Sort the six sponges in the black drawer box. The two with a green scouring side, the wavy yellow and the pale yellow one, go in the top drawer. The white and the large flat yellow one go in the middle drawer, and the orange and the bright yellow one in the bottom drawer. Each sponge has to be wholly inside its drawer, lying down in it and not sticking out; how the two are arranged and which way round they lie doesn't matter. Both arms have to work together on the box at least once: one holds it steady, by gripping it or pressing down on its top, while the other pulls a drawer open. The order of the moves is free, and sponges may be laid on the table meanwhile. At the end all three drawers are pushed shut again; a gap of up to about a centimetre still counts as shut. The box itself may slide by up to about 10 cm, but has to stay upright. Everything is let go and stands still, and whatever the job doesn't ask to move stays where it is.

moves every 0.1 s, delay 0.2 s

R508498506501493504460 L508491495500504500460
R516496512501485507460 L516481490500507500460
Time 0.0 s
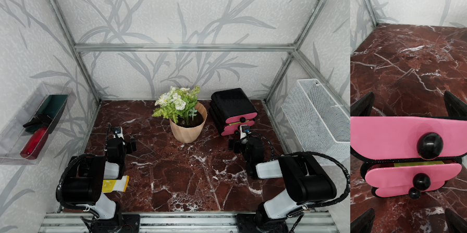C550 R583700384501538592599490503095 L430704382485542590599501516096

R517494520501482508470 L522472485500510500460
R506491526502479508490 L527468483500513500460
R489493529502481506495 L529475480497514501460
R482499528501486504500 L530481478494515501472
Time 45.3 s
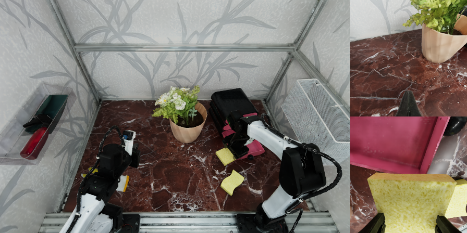C550 R567702358495600503546504412061 L458673354528543586595499470000

R477497486504494500500
R480500489504495500500
R478503488505495500500
R473508483504493500500
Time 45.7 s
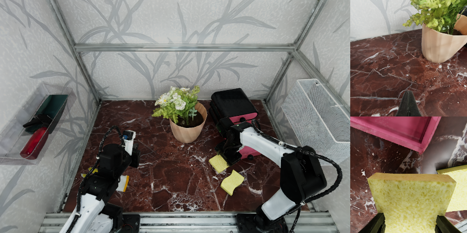C550 R558704351495600501554504416061 L458673354528543586595499470000

R469510481505491501500
R470510485506492501500
R472509488505493501500
R479505494505496501500
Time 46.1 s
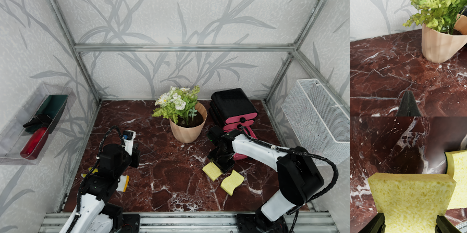C550 R549710343496600500562503422061 L458673354528543586595499470000

R486509499504498501500
R493514500503500500500
R495516499
R494514499503499499500
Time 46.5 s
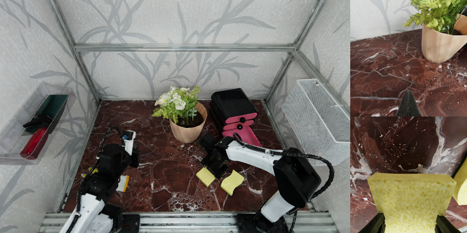C550 R542713339493600502567506426061 L458673354528543586595499470000

R494510502503499500500
R496505504503499500500
R499505505
R500506504
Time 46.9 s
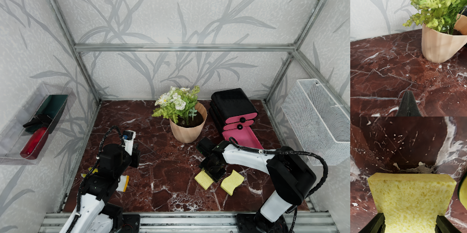C550 R540718338493600502568506427061 L458673354528543586595499470000

R501508502
R501508502
R501506503
R500503504
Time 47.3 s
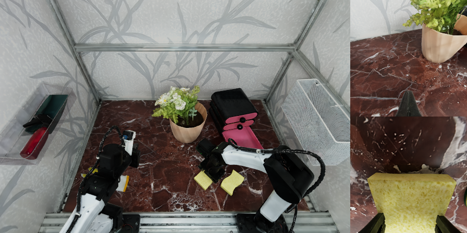C550 R540720338493600503568507427061 L458673354528543586595499470000

R500501503
R501500503
R501499503
R501499503
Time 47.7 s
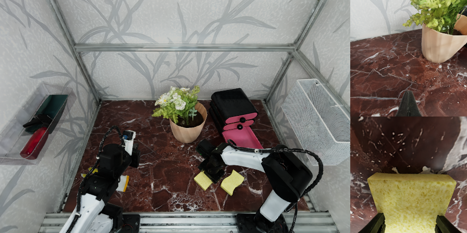C550 R540722338493600503568507427061 L458673354528543586595499470000

R501499503
R501500503
R501500503
R501499503
R501499503
R501500503
R501499503
R501499503
R501499502501500499526
R500500501501500499526
R501500498499500500516
R502501494
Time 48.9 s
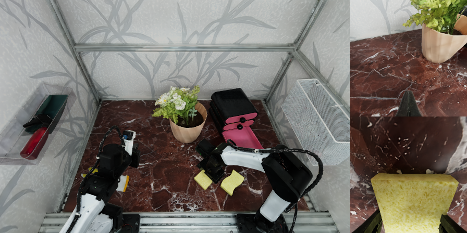C550 R540721340494600506568509427078 L458673354528543586595499470000

R502501494
R503502494
R504485496
R506468498
R512460508505494498500
R514455523514488499500
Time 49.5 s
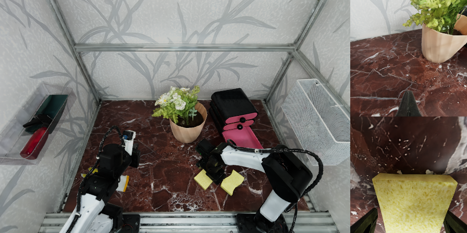C550 R541721339496600504568506427087 L458673354528543586595499470000

R522460531519484497500
R528466535521482495500
R519477527516486496500
R520479527517485495500
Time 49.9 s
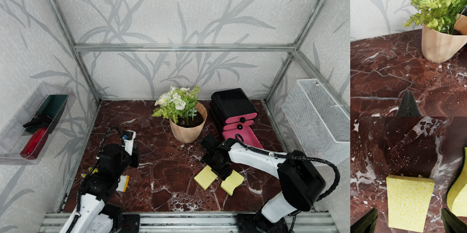C550 R546710343498599513574510434087 L458673354528543586595499470000

R520478531519483495500
R516480527516487497500
R517475532519486498500
R517473535521483497500
